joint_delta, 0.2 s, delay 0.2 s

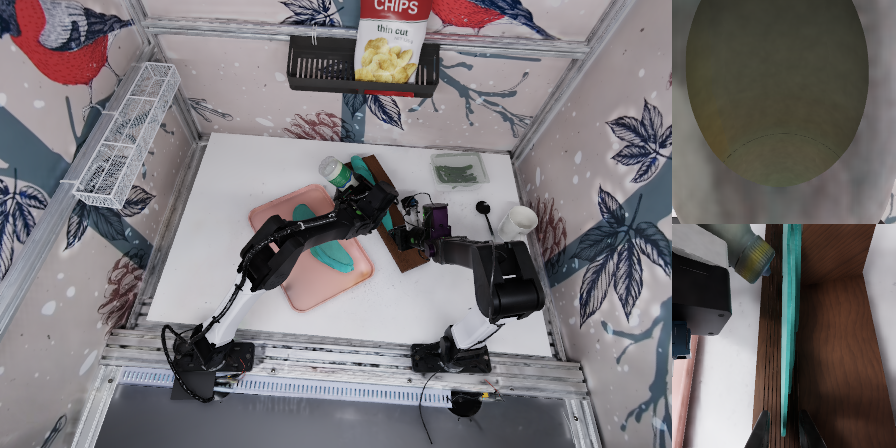R joints 8 95 37 10 -23 -1, 358 -183 36, 54 49 -69, 40 -87 -30, 17. L joints -50 136 105 -9 -63 104, 473 -38 134, 91 30 -30, -42 68 -60, 62. Camera -151 11 969, 50 -2 -87, 0 -100 2

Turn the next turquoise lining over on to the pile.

R500500500504499504499 L500504519497503501459
